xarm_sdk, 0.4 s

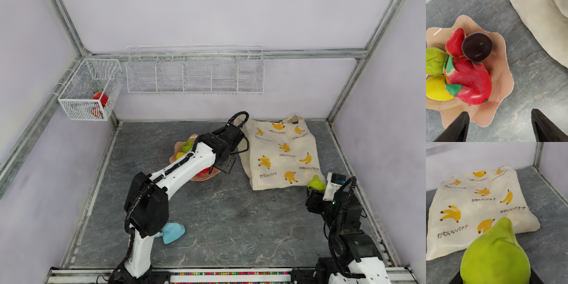R 255 -305 162, 89 -4 -46, -14 -97 -18, 51. L 389 36 156, 46 0 -89, -39 -90 -21, 69. Camera -112 57 891, 63 0 -78, -1 -100 -1
right.set_servo_cartesian([254.7, -305.1, 161.9, -158.3, -60.1, -27.1])
right.set_gripper_position(446)
left.set_servo_cartesian([388.9, 35.5, 155.6, -166.7, -24.3, -29.2])
left.set_gripper_position(610)

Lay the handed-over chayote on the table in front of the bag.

right.set_servo_cartesian([237.1, -426.1, 103.0, -200.8, -44.3, 2.0])
right.set_gripper_position(89)
left.set_servo_cartesian([456.4, 38.7, 114.0, -131.8, -13.0, -59.8])
left.set_gripper_position(606)
